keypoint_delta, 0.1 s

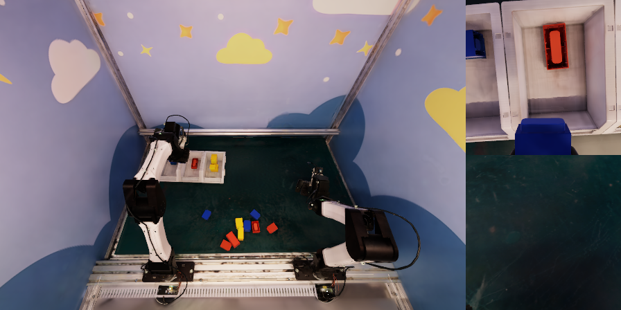R 393 846 486, 20 62 76, 97 1 -26, 97. L -250 743 569, 2 94 34, 99 1 -10, 31. Camera 908, 0 78 63, 100 0 0

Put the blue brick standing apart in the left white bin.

R500500500500499500500500500 L464507515472502499533503492
